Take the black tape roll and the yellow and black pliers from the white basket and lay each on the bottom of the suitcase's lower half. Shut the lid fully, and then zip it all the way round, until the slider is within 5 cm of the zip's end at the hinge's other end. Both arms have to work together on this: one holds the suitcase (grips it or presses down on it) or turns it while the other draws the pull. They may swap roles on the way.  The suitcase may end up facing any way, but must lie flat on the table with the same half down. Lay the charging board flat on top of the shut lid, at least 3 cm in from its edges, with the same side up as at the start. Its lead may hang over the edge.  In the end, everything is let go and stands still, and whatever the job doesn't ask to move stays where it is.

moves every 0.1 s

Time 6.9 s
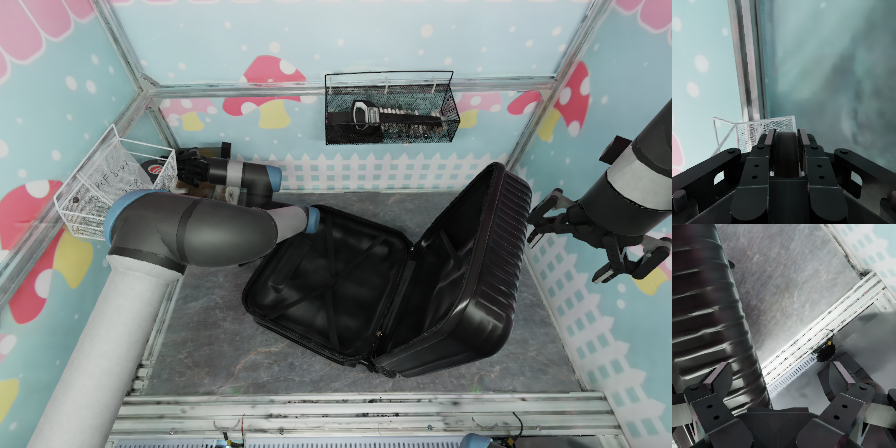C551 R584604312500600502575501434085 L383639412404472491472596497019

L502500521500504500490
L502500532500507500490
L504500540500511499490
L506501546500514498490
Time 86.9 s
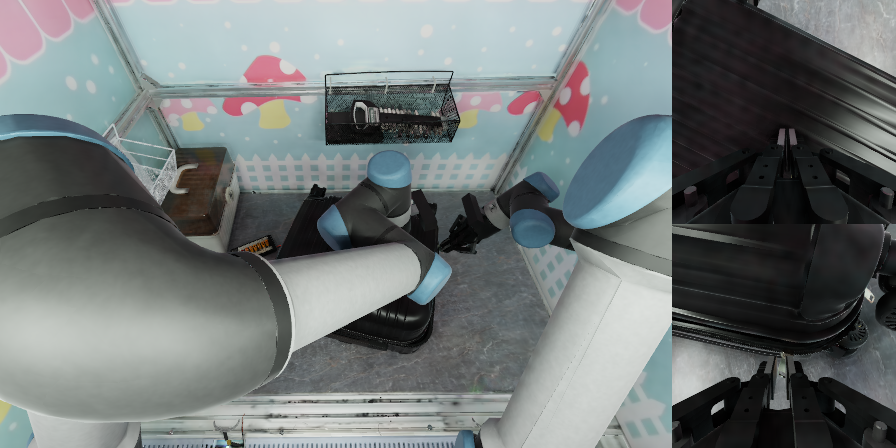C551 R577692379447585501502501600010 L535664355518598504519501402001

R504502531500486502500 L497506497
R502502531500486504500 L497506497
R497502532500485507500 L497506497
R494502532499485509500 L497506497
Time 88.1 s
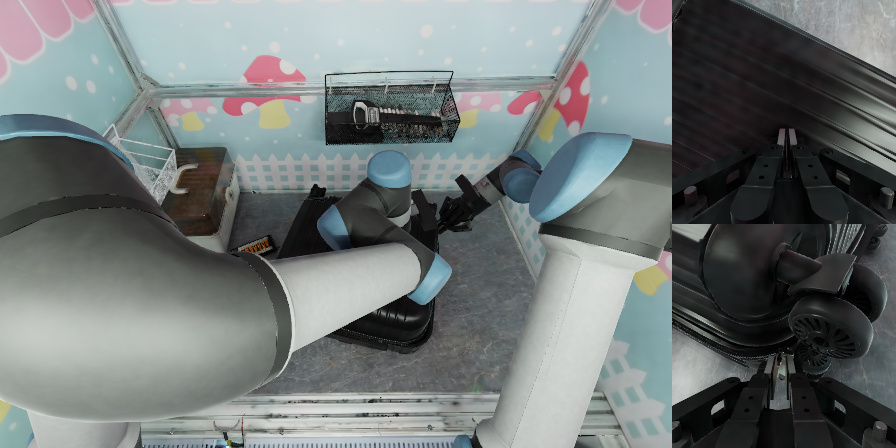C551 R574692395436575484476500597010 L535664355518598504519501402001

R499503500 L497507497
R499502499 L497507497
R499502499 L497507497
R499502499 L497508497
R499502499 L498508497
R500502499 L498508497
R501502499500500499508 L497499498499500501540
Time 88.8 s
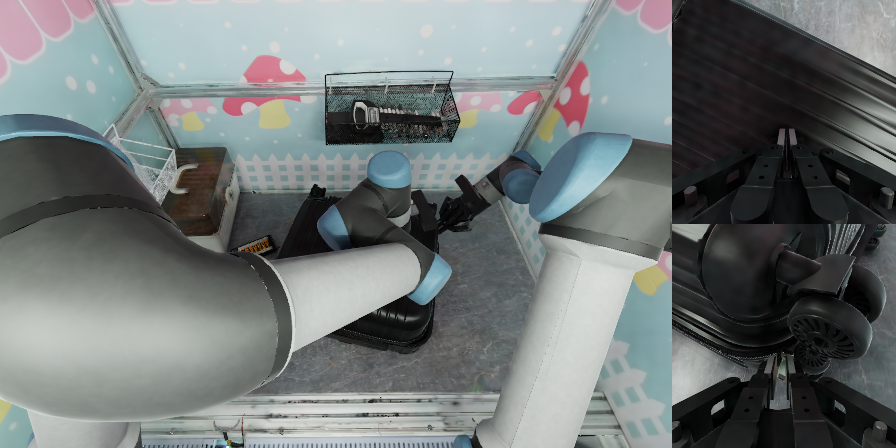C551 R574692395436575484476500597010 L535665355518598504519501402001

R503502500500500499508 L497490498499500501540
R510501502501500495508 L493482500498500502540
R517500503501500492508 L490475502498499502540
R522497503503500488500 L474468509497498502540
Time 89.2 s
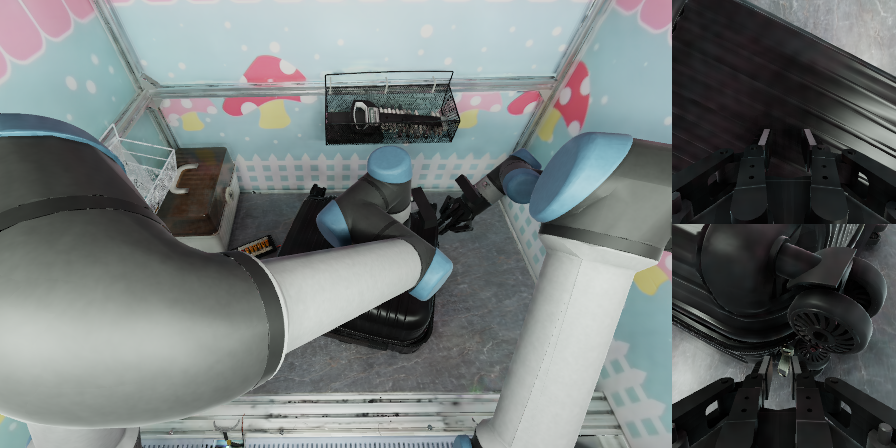C551 R576692395439578485476500597017 L534662355516599503519500402034

R525494503503500485500 L458463516495497502540
R522485496504501482500 L432473524493494502539
R519477489505502479500 L410485531491492503539
R514466479505505479500 L396500534490491502531
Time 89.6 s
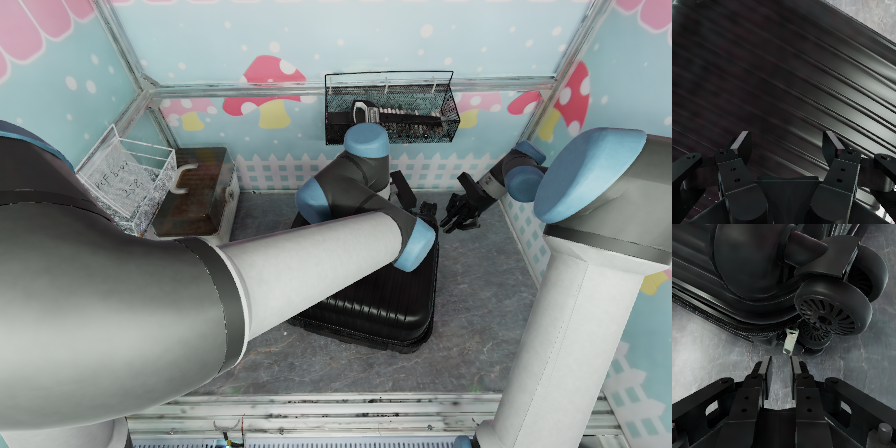C551 R581689395450586487476501597017 L520656361514599498523495403070

R509456472505508480500 L387512535490490502517
R505455470504510485500 L387518535491490500500
R502456471502511490500 L388521534492490500500
R500466478501509494500 L390521535493490499500
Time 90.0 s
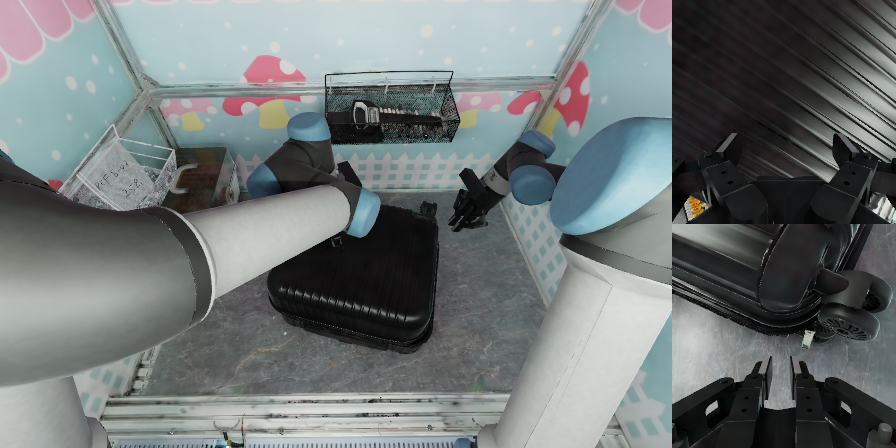C551 R583679388462592493484500599017 L493659369514599492531488406080

R500474484501507497500 L392521536495490499500
R500485491500504498500 L393521537497491499500
R501492496 L393522537500491500500
R501498499 L394525537502492502500
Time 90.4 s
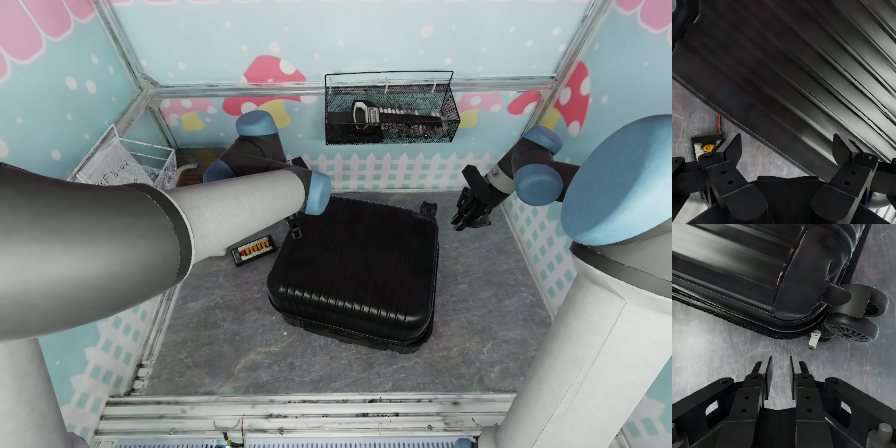C551 R583674385463593495488500599017 L467664378515598491539485409080

R501501501500500500500 L394527537504493504500
R501502501 L396533536506494506500
R501502501 L398539534507495508500
R501502501 L408550529507495509500
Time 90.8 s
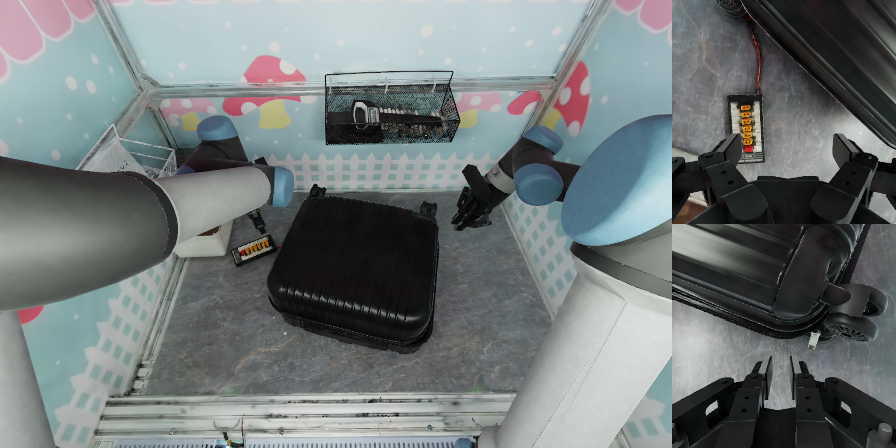C551 R583674386463593495488500599017 L442672387511599496544491411080

R501502501 L418559525507496509500
R501502500 L438566518505497507500
R501502500 L456569512504498505500
L474565506502499503500
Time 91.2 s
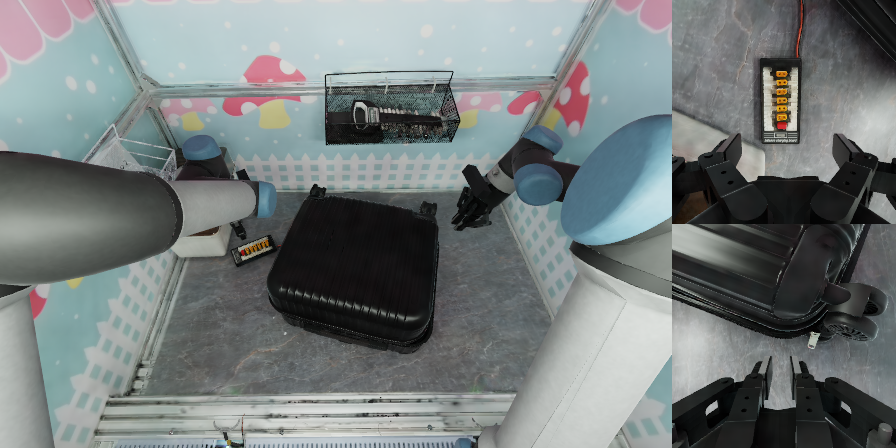C551 R583674386463593495488500599017 L427685392505600501546498411080

L487559501
L495547498
L500536497
L501520497
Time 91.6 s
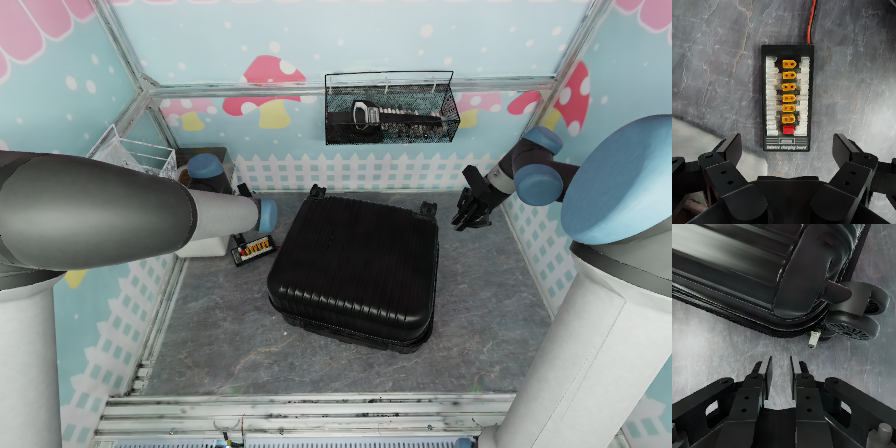C551 R583674386463593495488500599017 L424698393504600502547500412080

L502509497
L502503498
L501500498
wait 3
L502512499
L503523500
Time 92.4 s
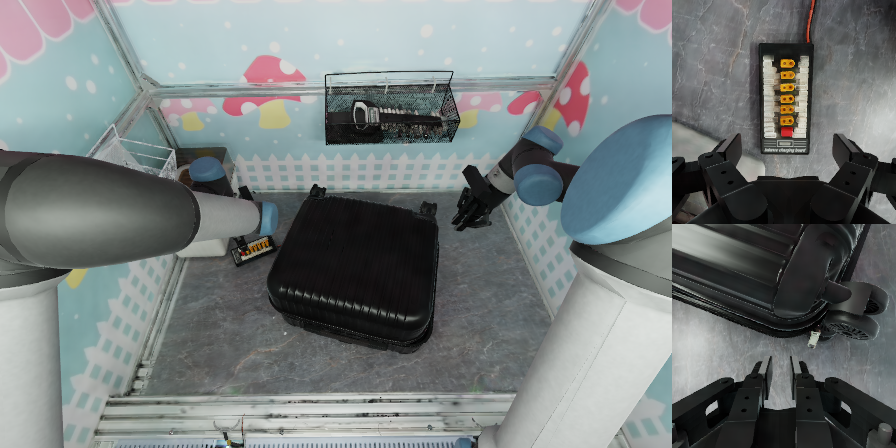C551 R583674386463593495488500599017 L425700392504600502547499412080

L504537501500501499500
L504548502
L504547503
L504544503
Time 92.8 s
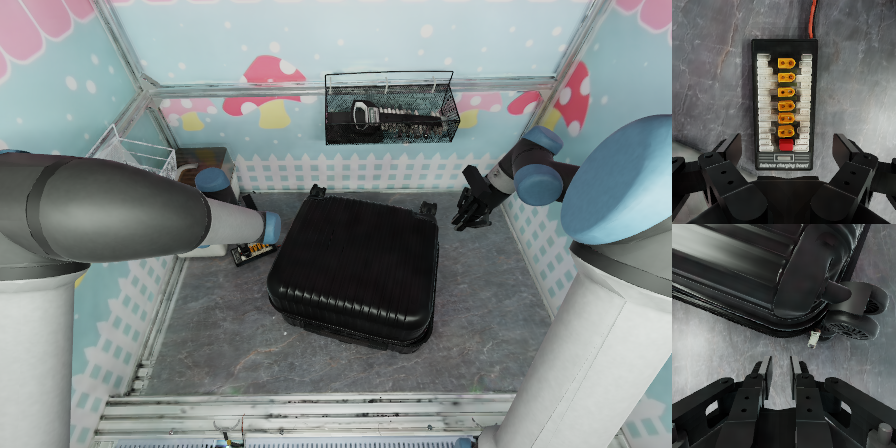C551 R583674386463593495488500599017 L425710393505600501546499411080

L503534503
L502526503
L502520502
L501517502
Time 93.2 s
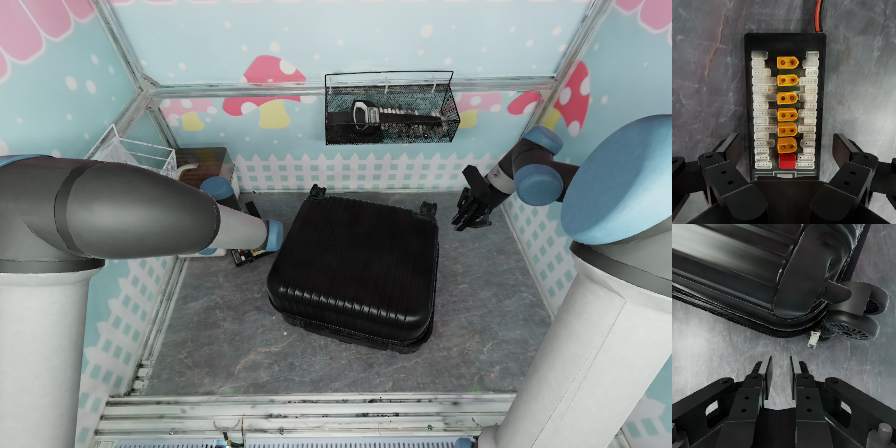C551 R583674386463593495488500599017 L426717393505600501546499411080

L501511501
L501506501
L501503501
L501502501
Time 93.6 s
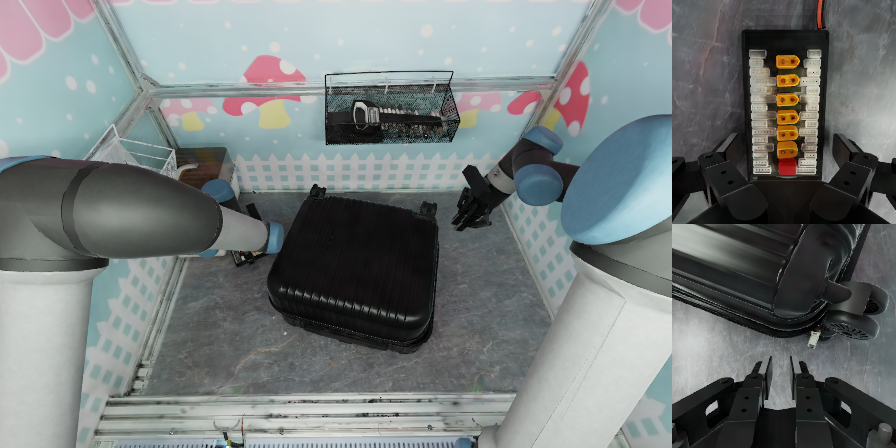C551 R583674386463593495488500599017 L426719393505600501546499411080

L501501501
L501501501
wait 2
L501500501500500500460
L500500501500500500460
L500500500500500500460
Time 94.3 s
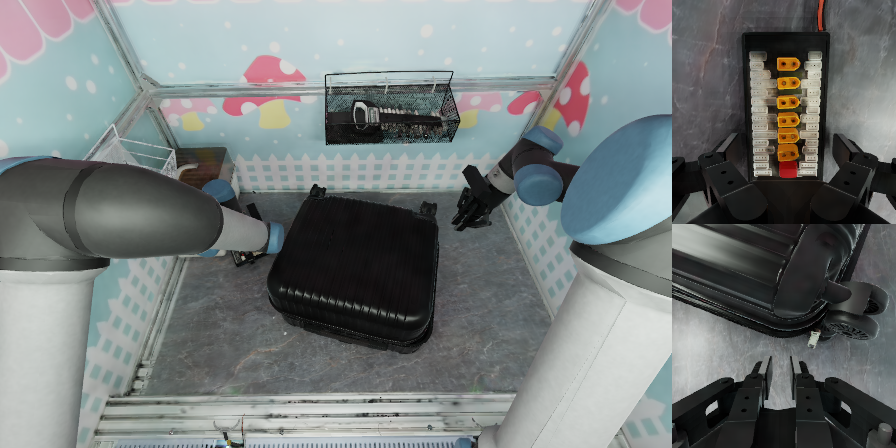C551 R583674386463593495488500599017 L426719393505600502546499411074

hold
L500500500500500500460
L500500499500500500460
L500500499500500500460
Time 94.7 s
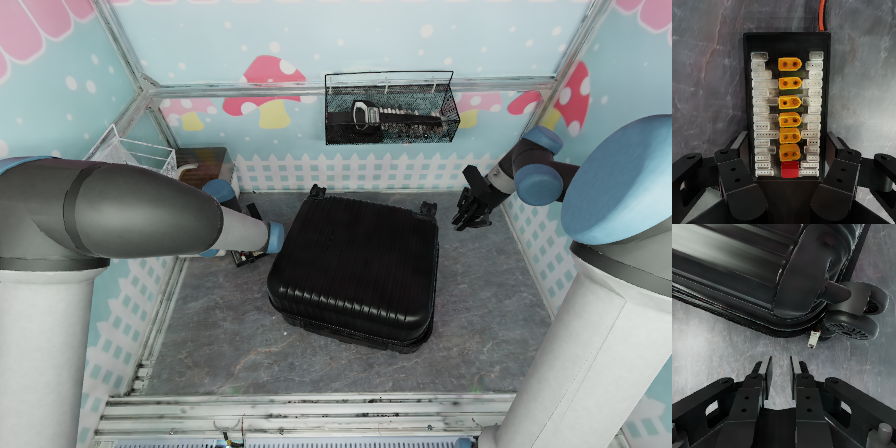C551 R583674386463593495488500599017 L426719393505600502546499411062

L500500499500500500460
L499491490500495500490
L499481482500490500490
L500466472500484500490
L500452466500479500490
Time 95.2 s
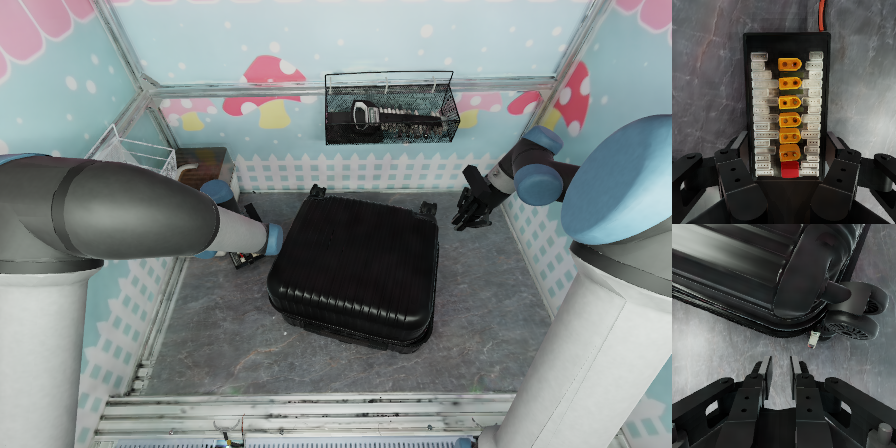C551 R583674386463593495488500599017 L426716390505600502552499415062

L502435465500477500490
L503421466500477500490
L505406473500481500490
L505395479500485500490
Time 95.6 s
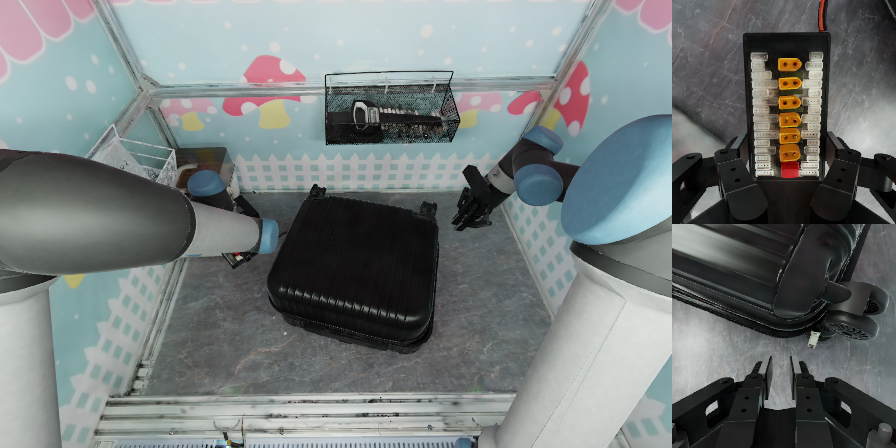C551 R583674386463593495488500599017 L427698382505600502567499425062

L508387485501490500490
L510382490501493500490
L525388490501495501490
L539396489500496501490
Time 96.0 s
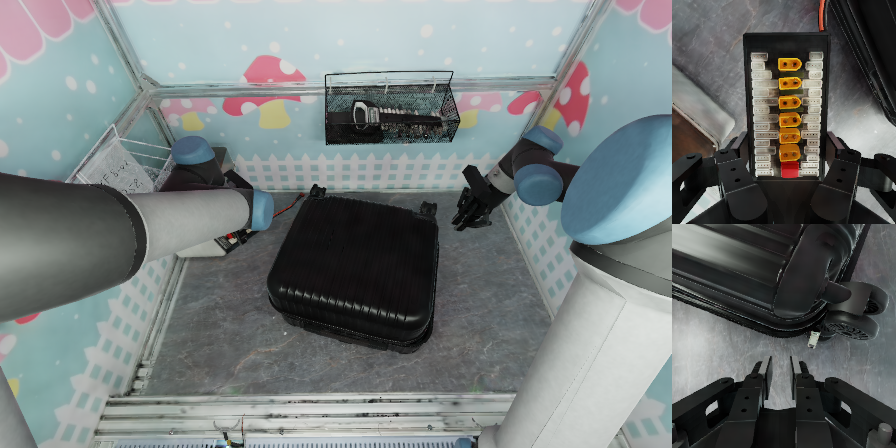C551 R583674386463593495488500599017 L430672379504600503572499430062

L567419486
L591439483500499500490
L606458481
L614470479
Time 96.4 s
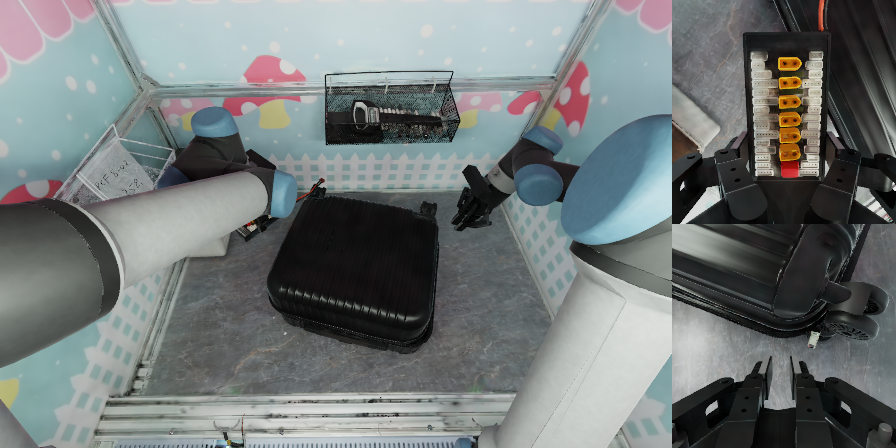C551 R583674386463593495488500599017 L449656375504600502573499431062

L614481475
L612487472
L608496469
L604502467
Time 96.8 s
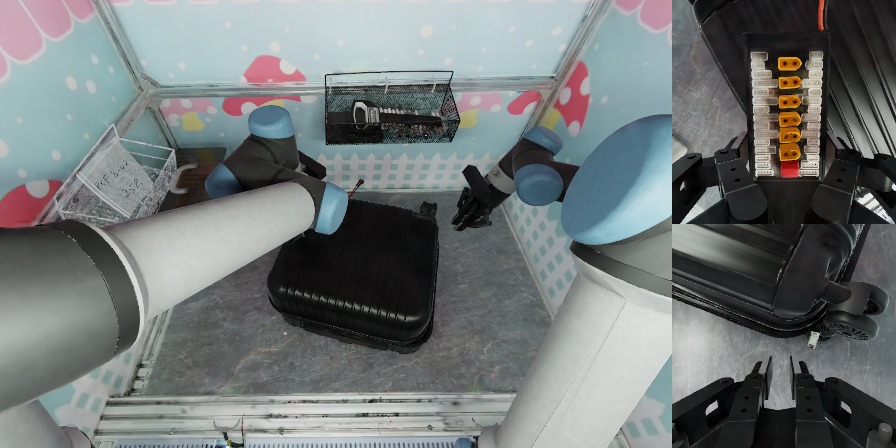C551 R583674386463593495488500599017 L477653369504600502572499431062

L594505469
L585507471
L567514477
L552519483
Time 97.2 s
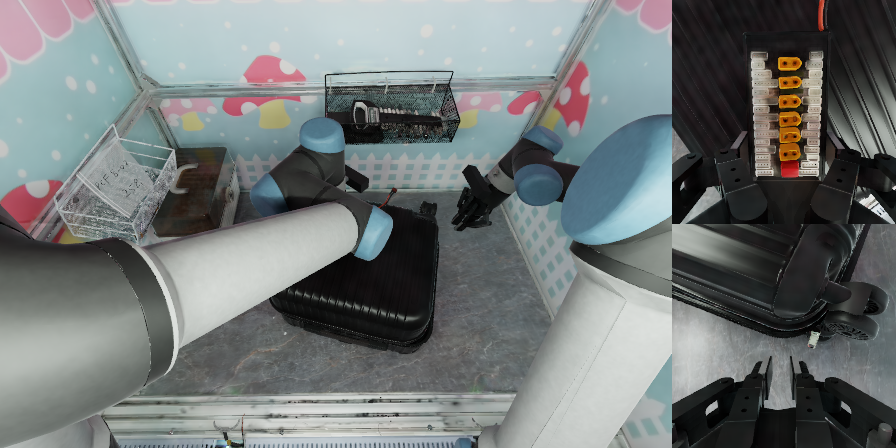C551 R583674386463593495488500599017 L498655362504600503572499431062

L530528491
L512535496
L501531500
L496525501
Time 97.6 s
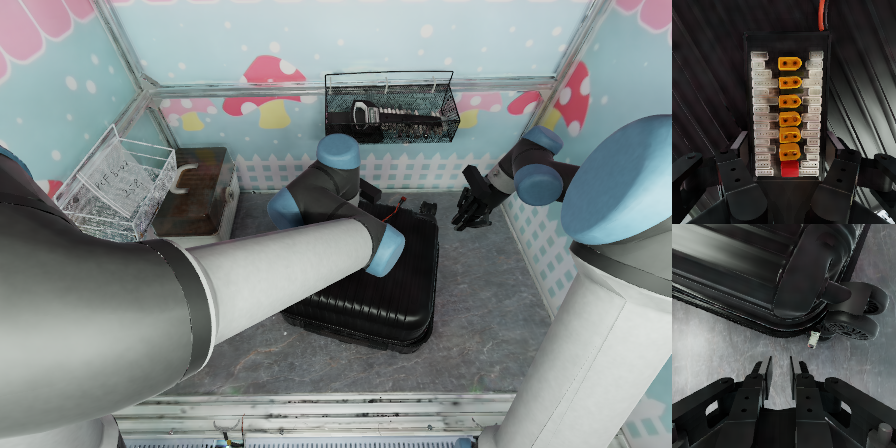C551 R583674386463593495488500599017 L503662361504600503572499431062

L495518501
L495514501
L496509501
L497505501
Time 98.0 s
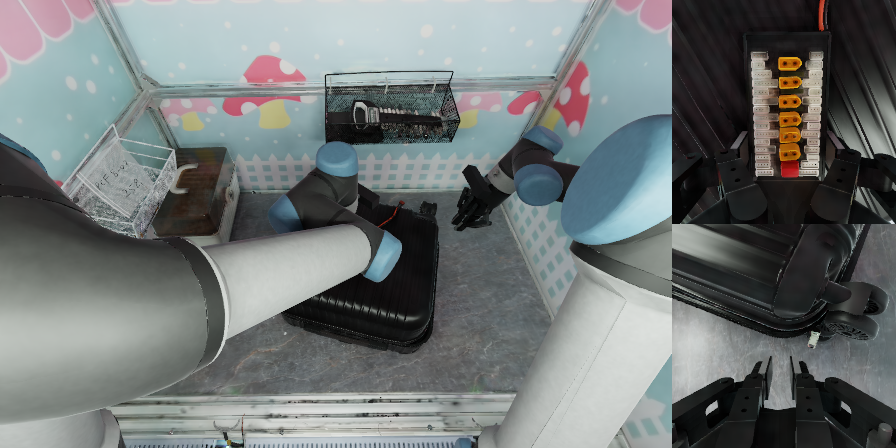C551 R583674386463593495488500599017 L503666361504600503572499431062

L497502501
L497501501
L497500501
L498500501
L498500500
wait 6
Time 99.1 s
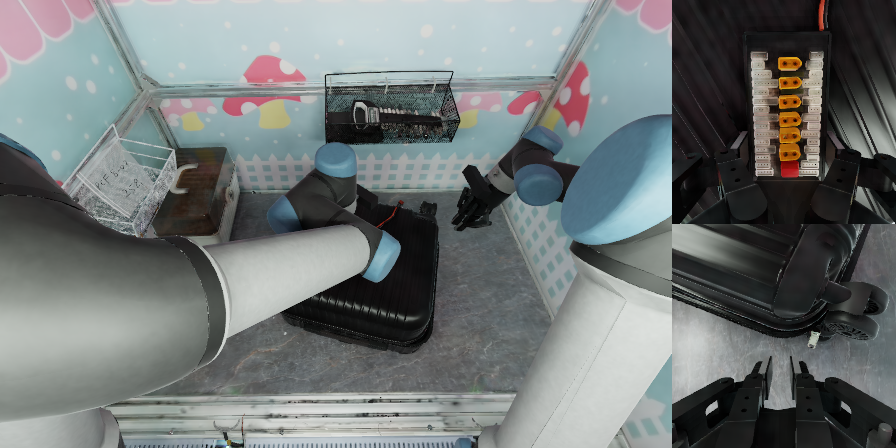C551 R583674386463593495488500599017 L502666361504600503572499431062

L500500500500500500523
L500500500500500500523
L500497500500500500523
L500495500500500500523
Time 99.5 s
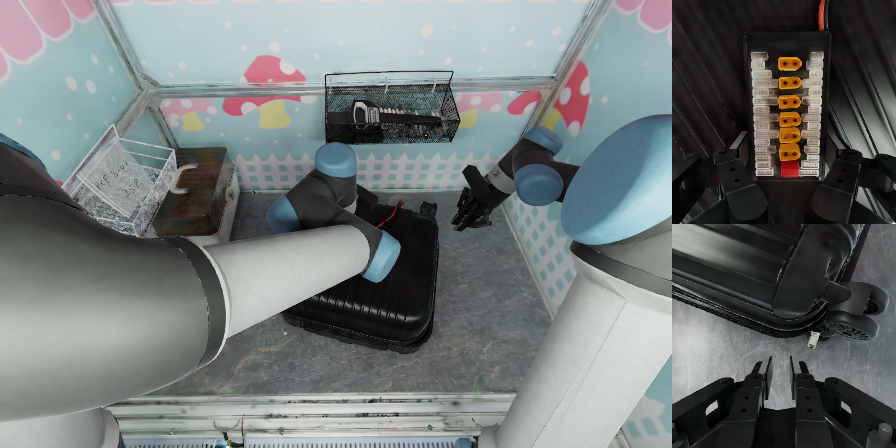C551 R583674386463593495488500599017 L502666361504600503573499431071

L500485500500500500521
L500475500500500500506
L500460499
L499447498
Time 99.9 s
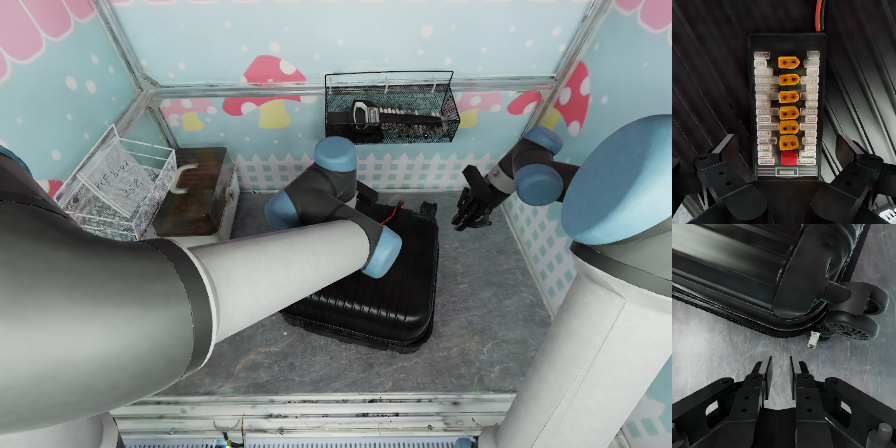C551 R583674386463593495488500599017 L501661361504600502573499431085

L495439492
L492435487
L486436478
L482439470
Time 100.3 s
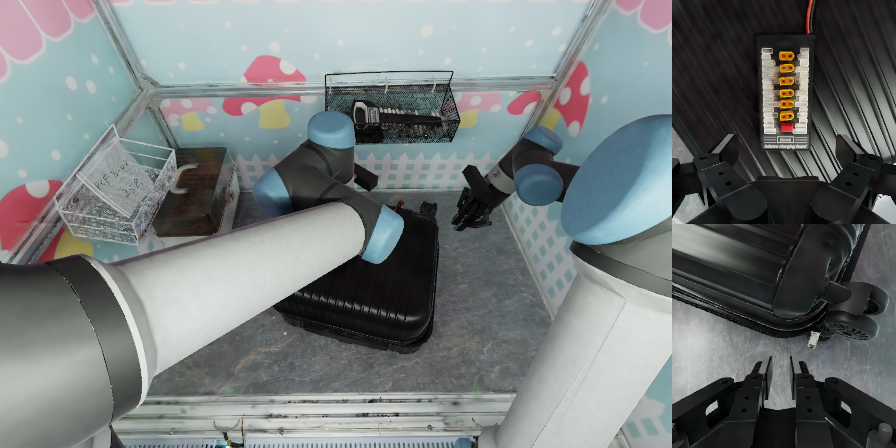C551 R583674386463593495488500599017 L499647358504600502573499431085

L482447470
L483455471
L487466477
L491475483
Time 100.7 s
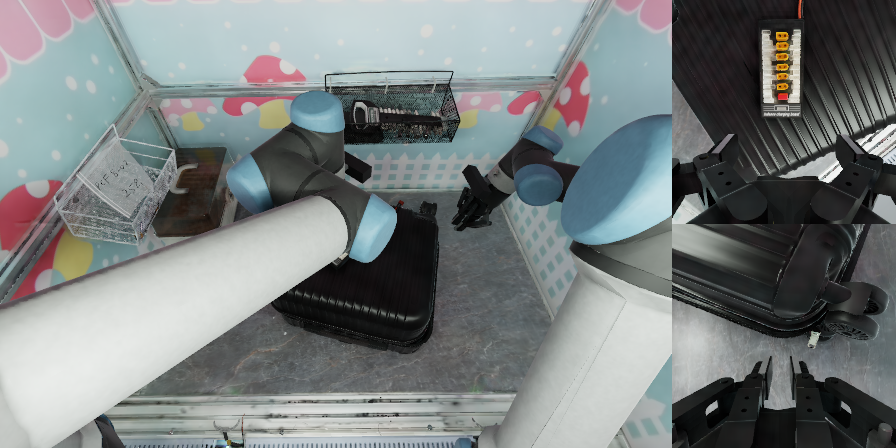C551 R583674386463593495488500599017 L495636351504600503573499431085

L496486491
L500495497
hold
L502500500
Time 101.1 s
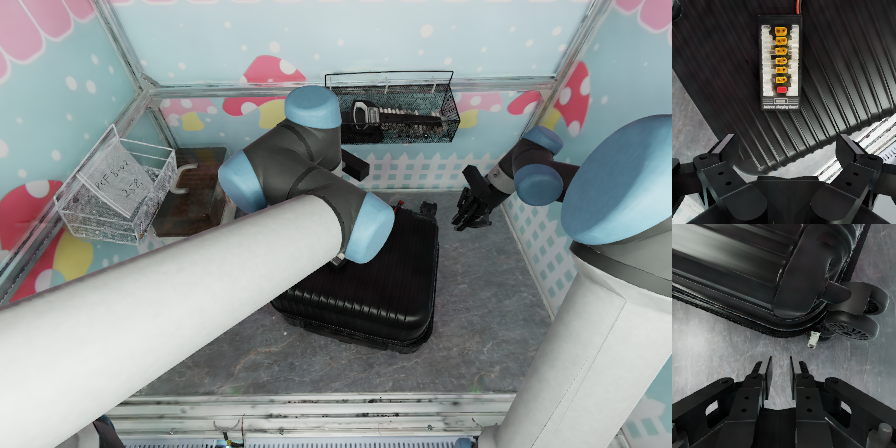C551 R583674386463593495488500599017 L494634350504600503573499431085

L502500500
L502500500
L502500500
L502500500
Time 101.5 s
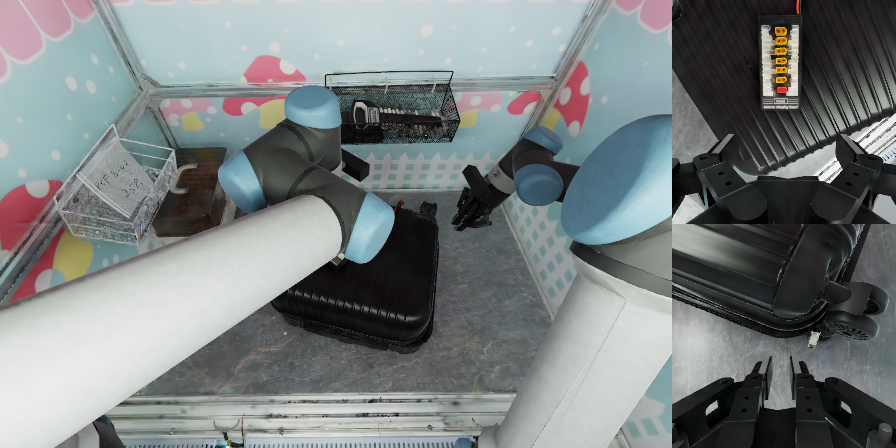C551 R583674386463593495488500599017 L494634349504600503573499431085

L502500500
hold
hold
hold
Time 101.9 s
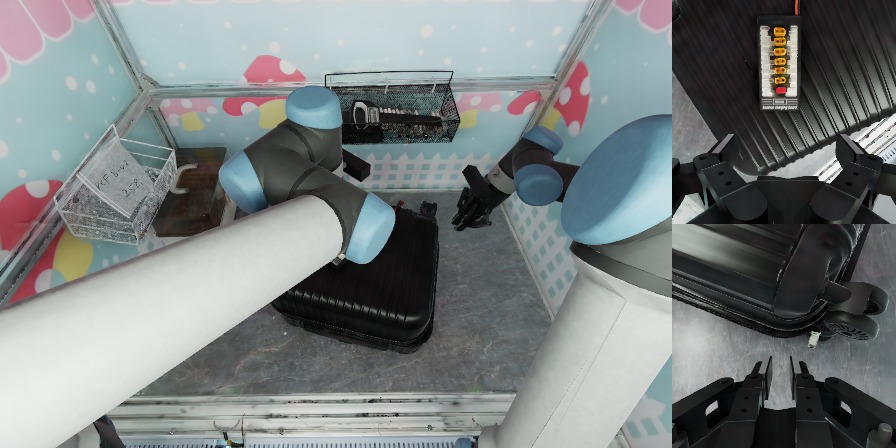C551 R583674386463593495488500599017 L494634349504600503572499431085

hold
hold
hold
hold
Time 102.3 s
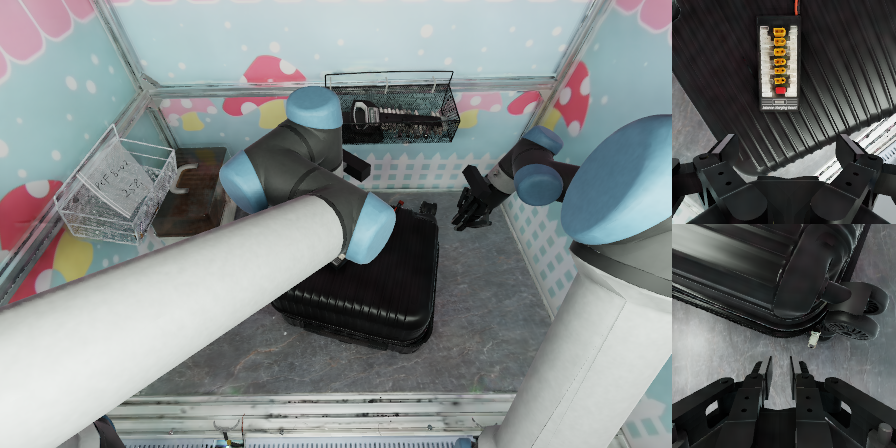C551 R583674386463593495488500599017 L494634349504600503572499431085

done
